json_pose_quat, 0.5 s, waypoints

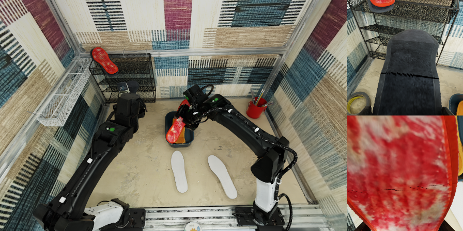R 365 30 251, 32 46 -83, -36 -75 -56, 63. L 371 249 374, 89 24 -38, 26 -97 0, 63. Camera -94 58 866, 63 1 -78, -2 -100 -2
{"right": {"position": [0.365, 0.030, 0.251], "rotation": [0.275, -0.929, 0.223, -0.107], "gripper": 0.063}, "left": {"position": [0.371, 0.249, 0.374], "rotation": [0.072, -0.825, -0.108, -0.550], "gripper": 0.063}}

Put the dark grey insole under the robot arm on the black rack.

{"right": {"gripper": 0.022}, "left": {"position": [0.406, 0.260, 0.432], "rotation": [0.090, -0.768, -0.089, -0.628], "gripper": 0.023}}
